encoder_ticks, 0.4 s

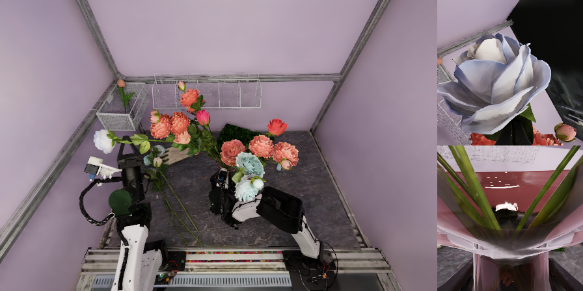R joints 65 125 63 58 79 3, 341 25 130, 97 -26 -1, -26 -97 1, 78. L joints 10 40 34 43 -2 -65, 263 354 458, 79 17 59, -44 -51 74, 1. Camera -121 60 878, 65 0 -76, 0 -100 -1
2785,3470,2760,2713,2951,2080,78,2156,2505,2434,2536,2027,1307,1

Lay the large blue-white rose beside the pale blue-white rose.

2785,3470,2760,2713,2951,2080,36,2294,2517,2386,2552,2136,1181,0
